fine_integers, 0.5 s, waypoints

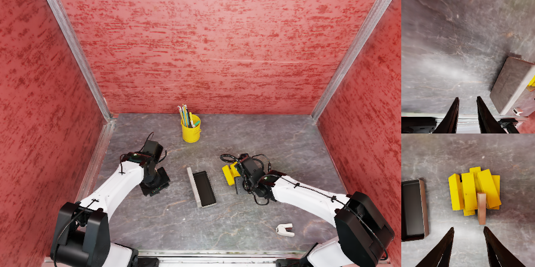R 297 -113 77, 47 8 -88, 18 -98 0, 47. L 261 212 100, 11 -18 -98, 48 -85 21, 27. Camera -103 68 888, 63 -1 -78, 1 -100 1
29675,-11266,7742,-29919,-2697,-7595,4726,26054,21190,9957,28386,7527,965,2706

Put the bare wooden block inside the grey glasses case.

30193,-13685,7392,-30658,-3147,-4544,3213,25635,21494,9868,28664,7864,537,1187
